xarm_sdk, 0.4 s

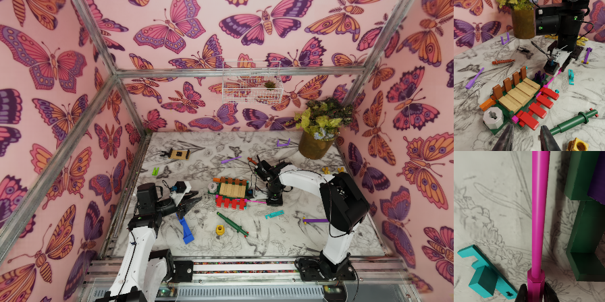R 262 -138 33, -3 -9 -100, 99 -10 -2, 12. L 225 186 184, 48 -84 -27, -87 -50 0, 28. Camera -120 61 885, 63 1 -78, -1 -100 -2
right.set_servo_cartesian([262.3, -138.5, 33.2, -178.8, 5.4, 84.2])
right.set_gripper_position(102)
left.set_servo_cartesian([224.6, 186.1, 184.0, 179.5, -74.2, -59.8])
left.set_gripper_position(249)

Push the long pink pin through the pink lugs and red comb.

right.set_servo_cartesian([273.7, -98.9, 36.9, -180.2, -0.2, 85.3])
right.set_gripper_position(85)
left.set_servo_cartesian([224.5, 185.9, 184.2, 179.5, -74.2, -59.8])
left.set_gripper_position(239)
